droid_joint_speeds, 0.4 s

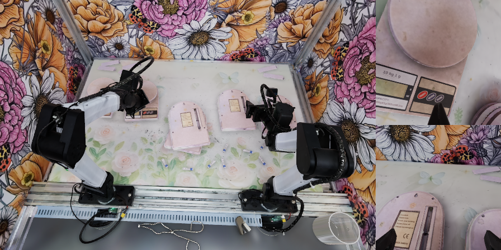R joints -4 90 21 50 -14 -1, 388 -289 115, 94 18 -30, 18 -98 -5, 93. L joints -14 92 55 -21 0 -42, 377 214 90, 51 -11 -85, 39 -85 35, 0. Camera -167 -12 842, 51 2 -86, 4 -100 0

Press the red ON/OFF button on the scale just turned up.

[0.00, 0.00, 0.00, 0.00, 0.00, 0.00, 0.00, -0.02, 0.23, 0.24, -0.28, -0.04, 0.46, 1.00]
